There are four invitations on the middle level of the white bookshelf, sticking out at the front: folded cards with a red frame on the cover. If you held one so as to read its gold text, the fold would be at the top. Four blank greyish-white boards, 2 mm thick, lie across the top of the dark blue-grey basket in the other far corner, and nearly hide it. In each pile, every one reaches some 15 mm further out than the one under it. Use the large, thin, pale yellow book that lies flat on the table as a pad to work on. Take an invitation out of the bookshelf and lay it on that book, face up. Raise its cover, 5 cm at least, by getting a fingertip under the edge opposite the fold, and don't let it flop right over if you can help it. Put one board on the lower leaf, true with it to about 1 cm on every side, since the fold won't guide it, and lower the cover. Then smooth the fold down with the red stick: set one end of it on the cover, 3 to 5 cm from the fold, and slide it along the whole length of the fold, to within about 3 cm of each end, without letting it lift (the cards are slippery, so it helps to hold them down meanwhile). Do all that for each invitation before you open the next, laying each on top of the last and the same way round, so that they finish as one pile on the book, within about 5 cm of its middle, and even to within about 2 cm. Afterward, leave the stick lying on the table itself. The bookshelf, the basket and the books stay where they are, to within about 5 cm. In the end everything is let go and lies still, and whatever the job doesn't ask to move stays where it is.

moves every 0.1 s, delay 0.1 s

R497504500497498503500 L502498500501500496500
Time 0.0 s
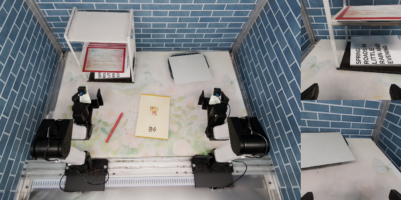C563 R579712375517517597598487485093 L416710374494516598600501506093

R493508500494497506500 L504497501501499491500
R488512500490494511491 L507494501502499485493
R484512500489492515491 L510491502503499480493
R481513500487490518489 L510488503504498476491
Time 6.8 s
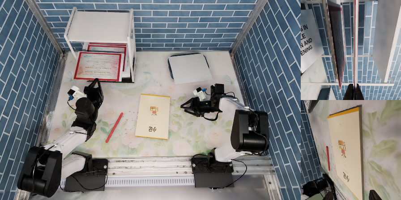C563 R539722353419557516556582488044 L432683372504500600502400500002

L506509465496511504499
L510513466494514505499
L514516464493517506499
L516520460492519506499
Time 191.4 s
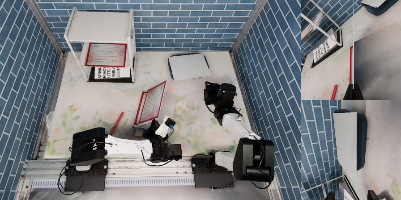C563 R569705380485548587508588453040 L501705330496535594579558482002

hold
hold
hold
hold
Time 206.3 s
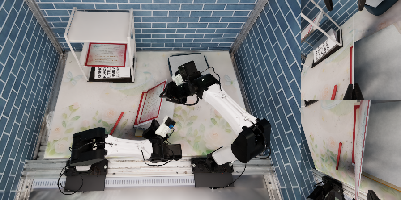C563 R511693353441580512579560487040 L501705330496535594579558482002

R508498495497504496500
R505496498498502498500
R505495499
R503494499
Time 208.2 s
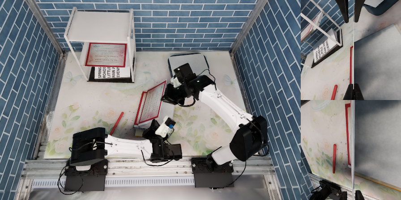C563 R509697353444582512580557482000 L501705330496535594579558482002

R496509499
R497510497
R497510496
R498509496 L500500499500500500522
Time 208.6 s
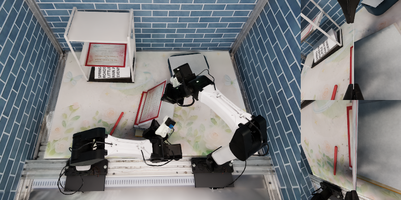C563 R509698354444581513580558483000 L500705330496535594579558482002

R498506497 L500500500501500500522
R499505498 L501500500501500500515
R499503500
hold
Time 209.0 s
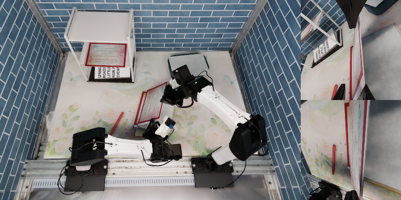C563 R508700353444582512580557483000 L500705330496535594579558482022

hold
L501496489
L501493479
L489490476498502496508
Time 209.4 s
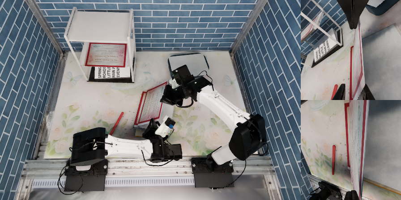C563 R508700353444582512580557483000 L501704329496534594580558482022

L474490477495504492508
L458493492491504488507
L454494502488504483500
L467499505488505484500
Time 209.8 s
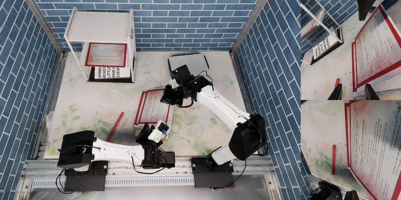C563 R508700353444582512580557483000 L490701324503537593584549478032

R500499501501499501500 L474510510487505486500
R499498501501499503500 L479520513487507488500
R498497502502499505500 L476525515486508488500
R498497501502499505500 L488517509489508490500
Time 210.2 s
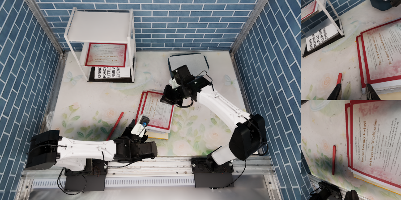C563 R508700353443582512580558483000 L478704328507545589589537474032

R496494501503497508500 L495516509490509489505
R495490502505496511500 L495521512490509489505
R495488503506496513500 L485529517490509490500
R496486503507496511500 L493520512492509491500
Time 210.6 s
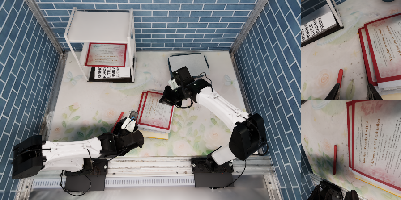C563 R507702353440579511577561484000 L469710334512551585592527471036

R497483502509495514500 L500517511493511489500
R499484502510495516500 L501518513493511488500
R502486501510495518500 L492524517492510488500
R500485502510495516500 L500516512494511490500
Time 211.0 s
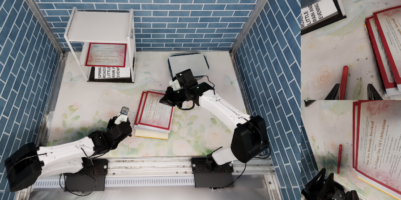C563 R508703353431571513570570487000 L459720340514559580594518470036

R500486503511495517500 L504514512495512489500
R501487503512495519500 L504514514496513488500
R504490502512495520500 L495522518494511488500
R501486502511495516500 L503514511496512490500
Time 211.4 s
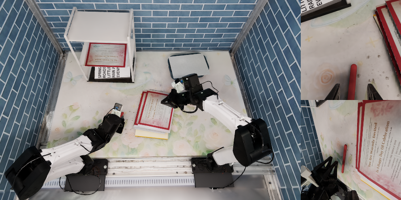C563 R510705353424563515562578489000 L454727345518563575595510469036

R501490502512495519500 L513513507500513490500
R503496502513495522500 L517515505502513490500
R504497501511496518500 L514513503502511492500
R503497500508497514500 L513500504504508493500
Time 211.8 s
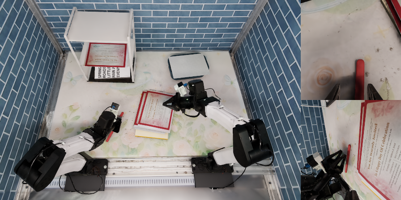C563 R513711352415550517549587493000 L450738346522570568594504465036

R500495502507498511500 L517485507508508492500
R503504498503499509500 L515487505506507493500
R503504498501499507500 L512490502504506494500
R502502499500499505500 L510493500503506495500
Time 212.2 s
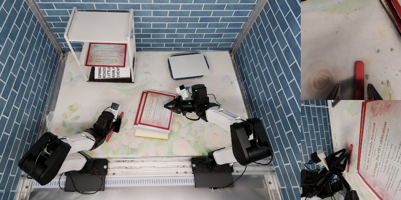C563 R514714351412544518543590494000 L452736348526566571593502463036

R501499500501499505500 L508495500503505496500
R502501498500499504500 L505496500502503498500
R503504497499499503500 L503497500
R503503497499499503500 L501498500
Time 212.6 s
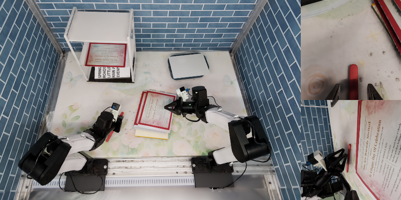C563 R514715351411542518542591494000 L454735348531563571591501460036

R502503497499499503500
R503503497498499503500
R502501497
R502498499
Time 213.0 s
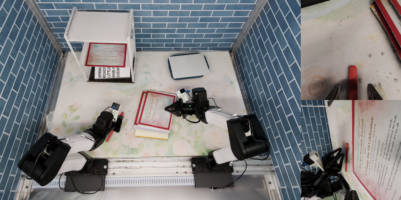C563 R515718351411543517542590491000 L454734348531563571591500459036

R501496499
R501496499
R500496499
R500496499
R500496499
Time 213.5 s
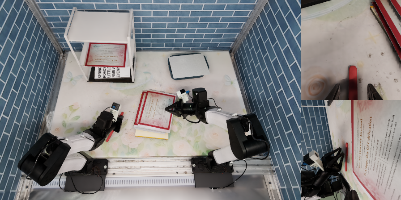C563 R515718350411542516541591491000 L454734348532563571591500459036

R500497499
hold
hold
hold
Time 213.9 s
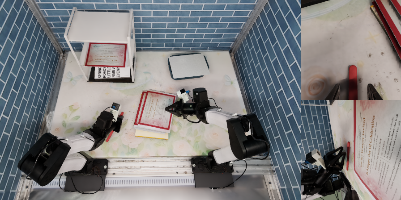C563 R515717350410541516540591491000 L454735348531563571591500459036

hold
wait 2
R511505503500501499500
R521511506
R532518509501502499500 L500504501
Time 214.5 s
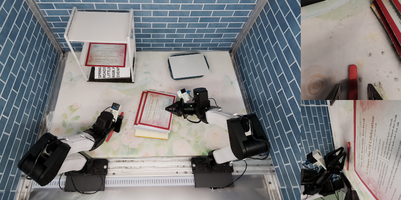C563 R518717352410540518539592491000 L454735348531563571591501459036

R535523507 L500509501
R530519504 L501512501
R526520504502496500500 L501515501
R524521507504496500500 L501513503
